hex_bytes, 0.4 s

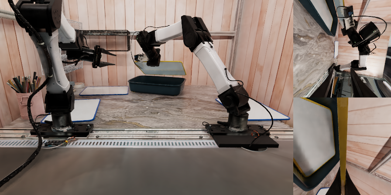R 64 128 1119, 31 51 80, 15 -86 49, 6. L -160 84 893, 93 21 31, 19 -98 9, 39. Camera 314, 0 29 96, 100 0 0

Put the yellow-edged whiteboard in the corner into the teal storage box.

8046259288018077E7FFF80080080080080080093F
